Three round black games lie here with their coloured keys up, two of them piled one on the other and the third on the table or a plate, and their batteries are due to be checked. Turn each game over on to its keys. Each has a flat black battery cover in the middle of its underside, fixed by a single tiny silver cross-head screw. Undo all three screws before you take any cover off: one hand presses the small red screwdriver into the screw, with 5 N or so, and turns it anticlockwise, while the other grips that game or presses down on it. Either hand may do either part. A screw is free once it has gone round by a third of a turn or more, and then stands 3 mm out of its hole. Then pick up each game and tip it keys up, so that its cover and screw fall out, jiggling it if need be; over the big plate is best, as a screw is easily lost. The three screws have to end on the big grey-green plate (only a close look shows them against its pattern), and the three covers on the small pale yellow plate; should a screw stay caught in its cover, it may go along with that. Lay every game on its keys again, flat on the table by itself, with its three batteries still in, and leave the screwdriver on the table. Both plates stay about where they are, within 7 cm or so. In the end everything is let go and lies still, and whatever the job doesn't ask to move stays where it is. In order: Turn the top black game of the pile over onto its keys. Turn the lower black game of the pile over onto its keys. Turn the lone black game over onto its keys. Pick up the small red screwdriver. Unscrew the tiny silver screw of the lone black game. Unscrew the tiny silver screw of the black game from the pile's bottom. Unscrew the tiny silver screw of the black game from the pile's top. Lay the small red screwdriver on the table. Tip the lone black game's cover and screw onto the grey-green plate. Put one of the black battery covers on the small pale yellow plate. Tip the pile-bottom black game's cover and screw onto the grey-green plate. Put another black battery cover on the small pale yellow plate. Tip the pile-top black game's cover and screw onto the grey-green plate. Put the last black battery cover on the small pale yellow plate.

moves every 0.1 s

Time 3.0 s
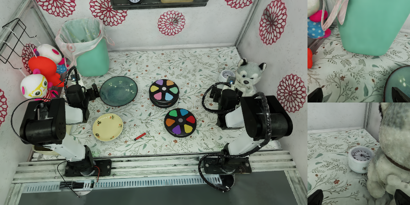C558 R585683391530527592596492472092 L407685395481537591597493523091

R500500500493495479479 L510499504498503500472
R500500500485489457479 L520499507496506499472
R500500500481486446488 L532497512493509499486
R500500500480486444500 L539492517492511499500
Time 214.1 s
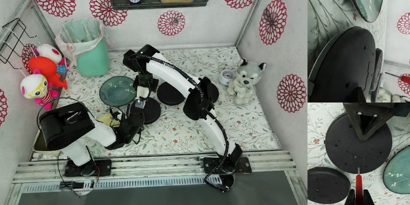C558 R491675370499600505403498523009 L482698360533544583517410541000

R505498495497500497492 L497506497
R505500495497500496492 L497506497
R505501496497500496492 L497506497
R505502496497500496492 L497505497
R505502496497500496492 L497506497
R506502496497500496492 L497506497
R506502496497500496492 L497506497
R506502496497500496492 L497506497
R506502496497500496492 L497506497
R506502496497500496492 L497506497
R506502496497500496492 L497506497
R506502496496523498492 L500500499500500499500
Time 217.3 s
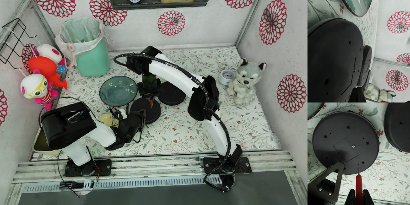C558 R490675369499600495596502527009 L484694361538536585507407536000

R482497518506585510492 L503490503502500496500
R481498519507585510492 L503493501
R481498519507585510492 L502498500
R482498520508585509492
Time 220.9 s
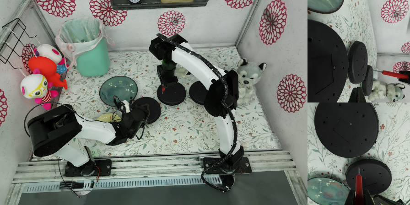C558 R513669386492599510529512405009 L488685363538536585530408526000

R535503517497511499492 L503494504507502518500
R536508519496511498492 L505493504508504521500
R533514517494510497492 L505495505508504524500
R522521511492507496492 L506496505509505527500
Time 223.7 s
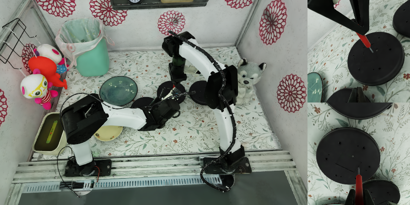C558 R527677394498600501516502401009 L508681372516545588577551461000

L507503505506507529500
L506503505506507529500
L506503505506507529500
L505505505506507529500
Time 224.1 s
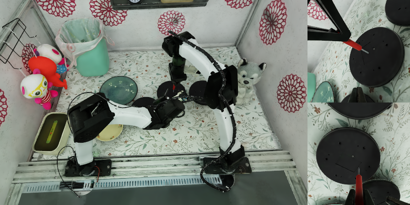C558 R527676394498600501516502401009 L511682373513545589557570457000

L506506505506507529500
L506506505506506529500
L506505504505506529500
L506504504505507529500
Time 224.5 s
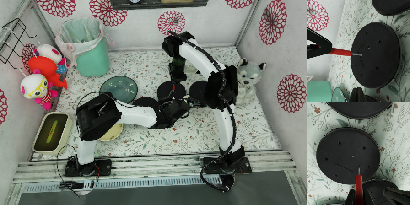C558 R527676394498600501516502401009 L515684374509544589532584455000

L505505504505507529500
L504509504505506528500
L504511504504505525500
L502509503504503519500
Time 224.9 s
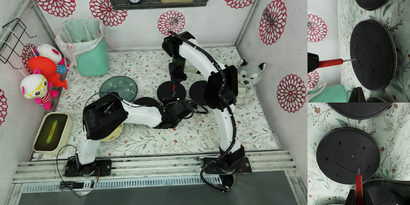C558 R527676394498600501516502401009 L517687375505544590506590456000

L500507502503501512500
L499506502503500507500
L500507502503499504500
L500509502503499502500
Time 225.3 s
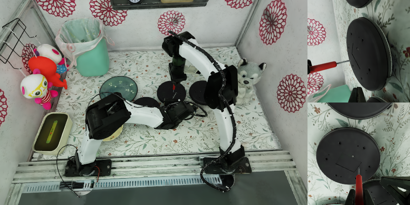C558 R527676394498600501516502401009 L517689375504544590498590456000

L500510502503498501500
L500507501503498500500
L499505501502498500500
L499503501
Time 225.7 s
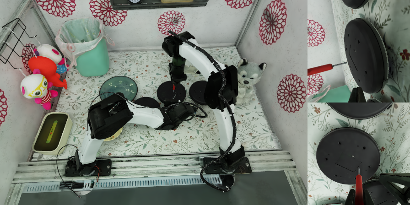C558 R527676394498600501516502401009 L517690375504543590497590457000

L499502501502498500500
L498502501502498500500
L499503501
L499502501
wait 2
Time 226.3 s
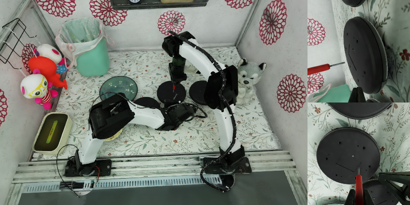C558 R527676394498600502516502401009 L517691375503542591497591458000

hold
hold
hold
hold
R504503504501501500492 L498501509500500498500
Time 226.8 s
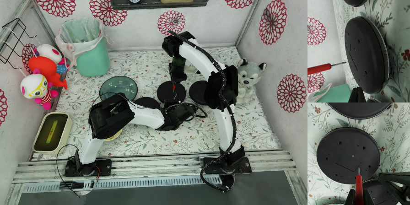C558 R527676394498600502516502401009 L517691376503542591498591459000

R507506508501502500492 L496500518501500497500
R510509511501503500492 L495501528501500496500
R512513511501504500492 L493503536501500496500
R510515508500503500492 L493503540501501496500
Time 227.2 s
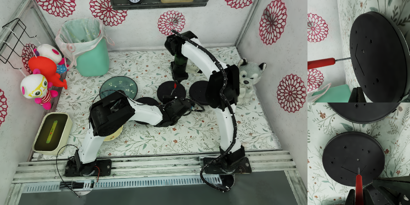C558 R529677397497600503513504401009 L515690383501539592503592461000

R505516504 L496501538502503496500
R502510503 L501499526502505497500
R501507502 L503499521501505497500
R501504501 L503501519501505498500
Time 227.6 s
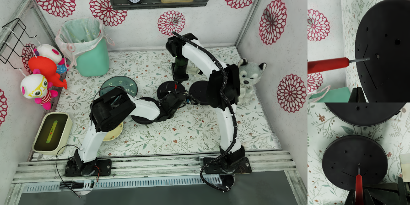C558 R530680398497600504512504401009 L513691392503537593506593463000

R501504500 L499507513498505502500
R502504499 L496511507496504505500
R501504500 L498509503496504505500
R501503500 L498511499495503506500
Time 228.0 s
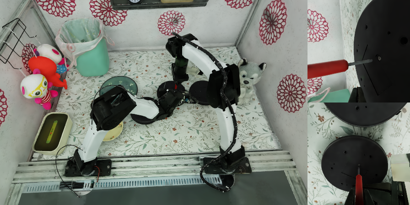C558 R530680398497600504512504401009 L512692394503538593504593462000

L496513498494503507500
L495514497494503508500
L496512498494503507500
L495513498494503507500
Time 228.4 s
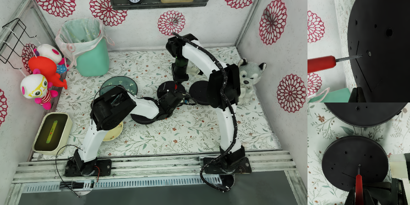C558 R530680398497600504512504401009 L511694393501540591499591460000

L495513498494503507500
L495514497494503507500
L496512498494502506500
L497510499495502505500
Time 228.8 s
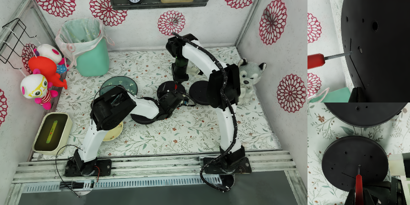C558 R530680398497600504512504401009 L510695392500542591496591458000

L497509499495502504500
L498509499496502504500
L498509500496502504500
L498508500496502504500
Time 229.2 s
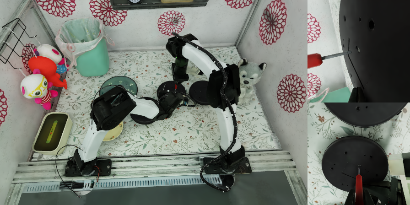C558 R530680398497600504512504401009 L510696392500543590495590457000

L498508500496502503500
L498507500497502502500
L497506500498501502500
L498506500
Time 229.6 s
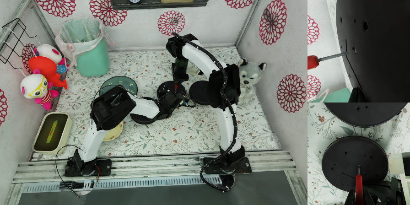C558 R530680398497600504512504401009 L510696392500544590493590456000

L497505500
R500502500 L497505500
R500504500499500499492 L497505499
R500506500 L498505499
R500507500498500499492 L498505499
R500509500 L497505499
R500510500 L497505499
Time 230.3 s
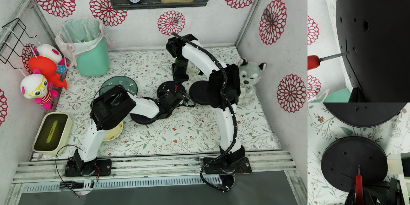C558 R530681398498600503512504401009 L510696393500544590493589456000

R500510500 L498505499
R500509501 L498505499
R499507502 L498504499
R499507502 L497505499
R499507501 L498505499
R499507501 L497505499
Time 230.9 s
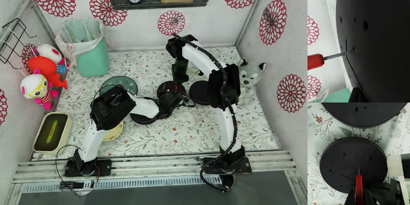C558 R530682397498600503512503401009 L510696393500544590493589456000

R500507501 L498505499
R500506501 L498505499
R500504500 L497505499
R500504500 L497505499
R500503500 L497505499
R500503500499477499492 L498505499
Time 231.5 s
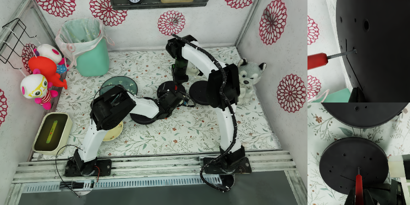C558 R530682398498600503513503401009 L510696393500544590493589456000

R500503500499455498492 L498505499
R500503500499435498492 L497505499
R501503499499425498492 L497505499
R501503498499420498492 L498505499
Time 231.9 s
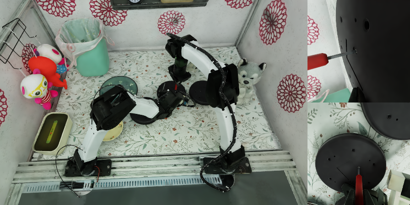C558 R527682399496600502563504423009 L510696393500544590493589456000

R501503497499418498492 L497505499
R502503496499417497492 L497505499
R503503495499416497492 L497505499
R504503494499415496492 L497505499
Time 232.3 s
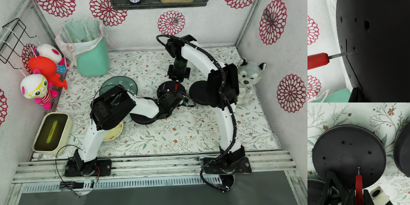C558 R523682399494600501599506489009 L510696393501544590493589456000

R505503494499415495492 L498505499
R506503494499415495492 L498505498
R507503494499415494492 L497505498
R508503494500415494492 L497505498
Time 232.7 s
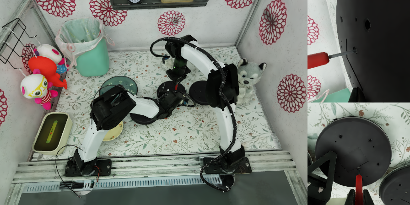C558 R521682395494600498577506564009 L510696393501544590493589456000

R509503495500415493492 L497505498
R510503495500416493492 L497505498
R511504496501416493492 L497505498
R512504497501416493492 L497505498
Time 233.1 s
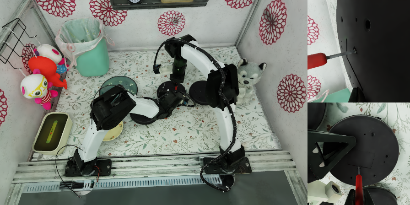C558 R522682391496600497508504600009 L510696393501544590493589456000

R512505498502415493492 L497505498
R512505500502415493492 L497505498
R512505501503416494492 L497505498
R507505498502439494492 L497505498
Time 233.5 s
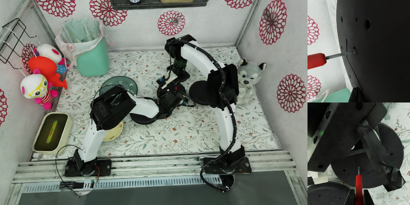C558 R525682389498600496436501577009 L510696393501544590493589456000

R500505496502461494492 L497505498
R500501496501480494492 L497505498
R502497498501489495492 L497505498
R503491499501493496492 L497505498
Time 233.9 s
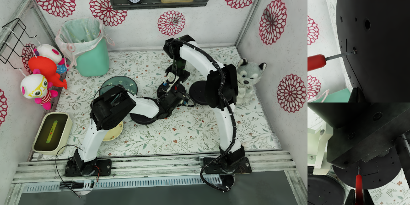C558 R526682389500600497421502561009 L510696393501544590493589456000

R503485500501496497492 L498505498
R502478499501497497492 L498505498
R502472498501497498492 L498504498
R502476496501497499492 L498504498
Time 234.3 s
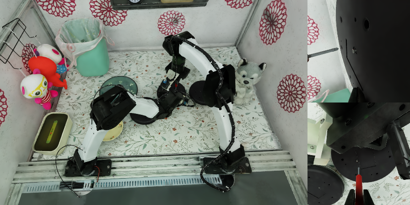C558 R526678391503600500420503560009 L510696393501544590493589456000

R502483492 L498504498
R502490490498498499492 L498504498
R500491492 L498504498
R499491493 L498504498
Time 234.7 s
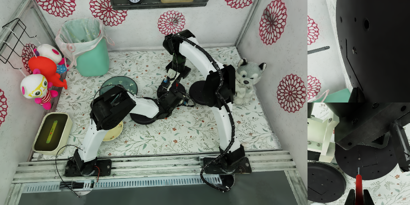C558 R527677390505600499420505560009 L510696393501544590493589456000

R499491494 L498504498
R499491495 L498504498
R498491497 L498504498
R498492498 L498504498
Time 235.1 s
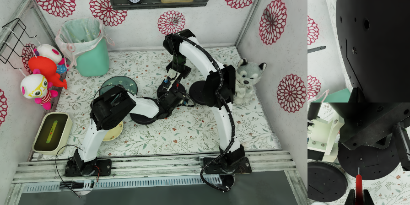C558 R527676389505600498419505559009 L510696393501544590493589456000

R498494498 L498504498
R498496498 L498504498
R498496498 L498504498
R498497498 L498504498
R498497498 L498504498
R499497499 L498504498
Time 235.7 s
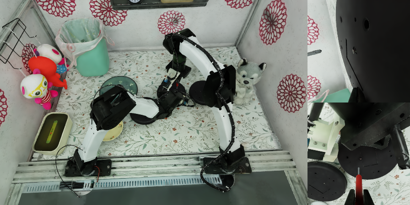C558 R527675389504600498419504559009 L510696393501544590493589456000

L498504498
L498504498
L498504498
L498504498
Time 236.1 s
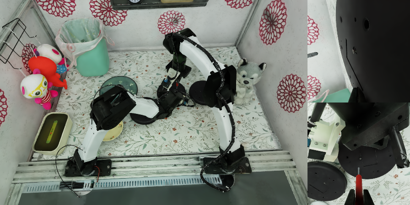C558 R527674389504600498419504558009 L510696393501544590493589456000

L498504498
L498504498
L498504498
R500501501500523501492 L500500500500500499500
R500500501500545501492 L502497501502500497500
R500500501500562501492 L506490503504500493500
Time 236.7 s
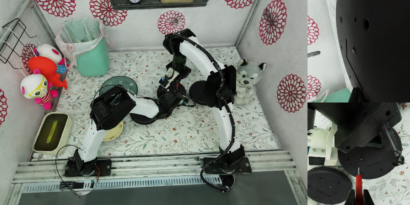C558 R526675388504600497433505574009 L510696393501544590493589456000

R500499502501566501492 L509485505506500490500
R500499502501558501492 L510482506507500489500
R500499502501553501492 L512479507508500487500
R499498503501548501492 L513477507509500487500
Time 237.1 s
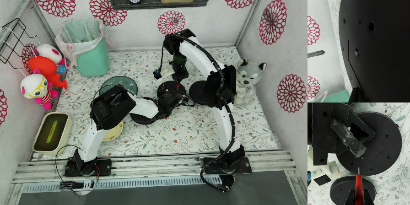C558 R524675389503600495481505598009 L511696393503543590496590457000

R499498503501544501492 L514474508510499486500
R499498503501540501492 L515472508510499486500
R499498503501531501492 L514472507509499487500
R499498503501540501492 L514471507510499486500
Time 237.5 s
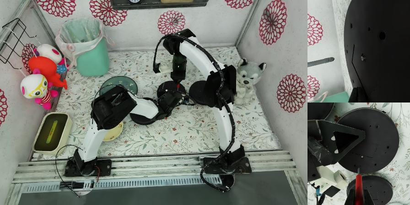C558 R523675390502600495517505599009 L512696394505541591499591459000

R499498503501551501492 L514469508510499486500
R499498503501550501492 L514467507510499486500
R499498503501558501492 L513468507509499487500
R499498503501567501492 L511469506509499488500
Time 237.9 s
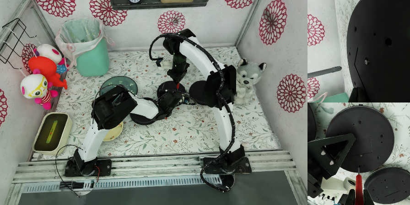C558 R522675391500600495560504580009 L513695395506540592502592460000

R499498503501576500492 L511470506509499488500
R500498503501580500492 L511471506508499489500
R500498503501582500492 L510471505508499489500
R499498504502583500492 L509474505507499490500
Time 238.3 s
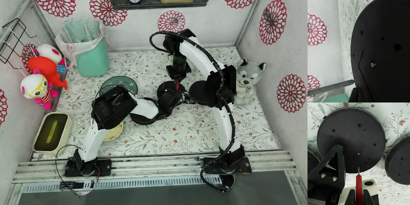C558 R522675394499600495598502518009 L514694395507538592505592462000

R499498505502584500492 L508476504507499491500
R499498505502585500492 L506479503505499493500
R499498505502585500492 L504483502504499495500
R500498505502585500492 L503486501503499497500
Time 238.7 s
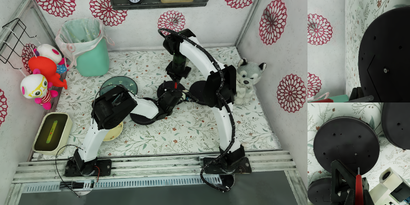C558 R524675396497600497582501443009 L515691396509534594509593465000

R500498505502584499492 L502489500502499498500
R500498505502584499492 L501491500
R501498506502562499492 L500494500
R501498506502539499492 L500496500
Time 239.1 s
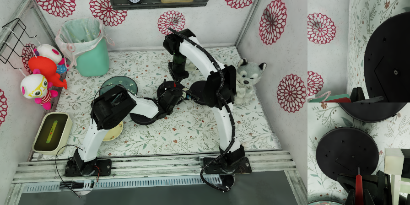C558 R527675395498600499527499404009 L515688397508532594512594467000

R501498506503521499492
R501498506503512499492
R501498506503507499492 L500503499
R501498506503505499492 L499502499
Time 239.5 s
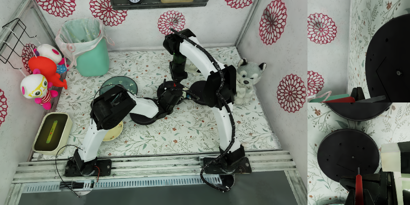C558 R527675395498600499514499401009 L515688397508532594512594468000

R501498506503503499492 L499502499
R501498505 L499502500
R501499504 L499502500
R501500503
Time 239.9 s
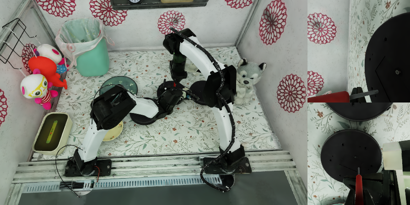C558 R528675396499600501512501401009 L515688397508532594511594467000

hold
hold
hold
hold
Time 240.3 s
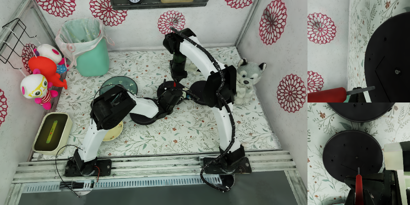C558 R528674397499600502512502401009 L515688397508532594511594467000

hold
R501495498502499502492 L502491499
R502489496505498503492 L503481499
R516484495507501504492 L517481493499507502500
R529479496508504505492 L531485487498513503500
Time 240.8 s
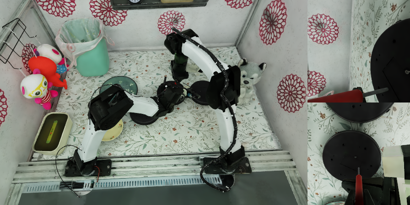C558 R529672394497600505512506401009 L517683396510532594511594467000

R524483499506504504492 L529496487498513504500
R531492505503507502492 L531506485497515507500
R535502506499508500492 L530509485497516508500
R543508504496510499492 L535509485497517508500
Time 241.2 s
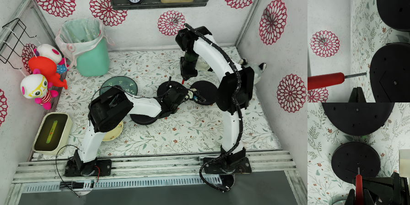C558 R540668395496600509503509400009 L525681392521534592505593465000

R534505502497508500492 L527510489497514507500
R534501500498508500492 L531513486497515508500
R535499499498508500492 L534519484497517509500
R537499499498509500492 L537520483497517509500
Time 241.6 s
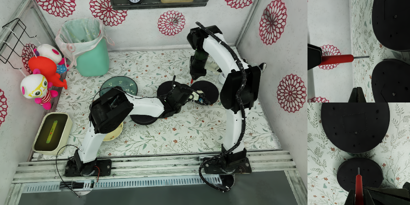C558 R551669397498600508492508401009 L534678389531535588499593464000

R536505500497509500492 L543524480497520510500
R530510499496507500492 L541528480497520512500
R521512498495505500492 L538529482497519512500
R514514499495503500492 L532530484498516511500
